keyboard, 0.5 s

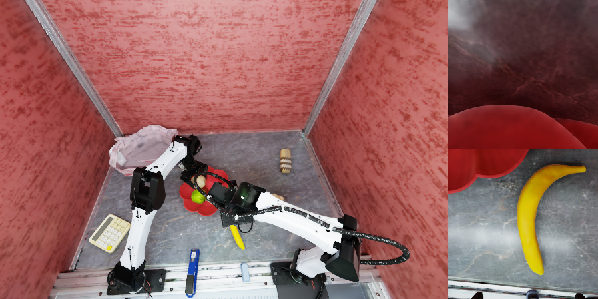R 43 691 230, -2 99 17, 99 -1 16, 57. L -125 819 451, 26 94 -22, 63 1 78, 80. Camera 865, 0 78 62, 100 0 0

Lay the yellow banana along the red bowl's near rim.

R> d9 f35 w34 k9 e6 j6 x1 L> a53 r73 s14 i12 e22 l16
